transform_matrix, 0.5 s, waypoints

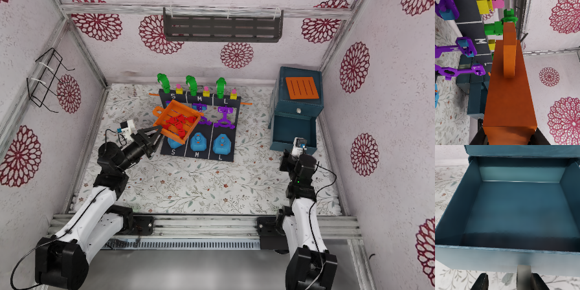R 275 -347 131, 89 -9 -45, -10 -99 -2, 38. L 279 162 278, 72 -69 3, -7 -3 100, 36. Camera -150 -33 972, 48 -1 -88, 0 -100 2
right matrix: 0.446 -0.104 0.889 0.275 -0.060 -0.995 -0.086 -0.347 0.893 -0.015 -0.450 0.131; gripper: 0.038
left matrix: 0.688 -0.066 0.723 0.279 0.723 -0.033 -0.690 0.162 0.069 0.997 0.025 0.278; gripper: 0.036

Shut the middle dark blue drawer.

right matrix: 0.375 -0.162 0.913 0.344 -0.065 -0.987 -0.149 -0.370 0.925 -0.004 -0.381 0.137
left matrix: 0.686 -0.061 0.725 0.279 0.725 -0.029 -0.688 0.163 0.063 0.998 0.025 0.277; gripper: 0.000
